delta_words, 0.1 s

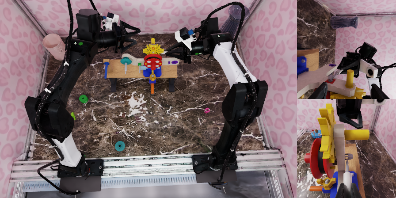R 84 636 443, -97 26 0, 0 0 100, 11. L -52 574 474, 90 27 33, 27 -96 5, 60. Camera 879, 0 94 34, 100 0 0

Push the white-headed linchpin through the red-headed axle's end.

R right 0 tipaway 0 close 11 L tipaway 0 open 1
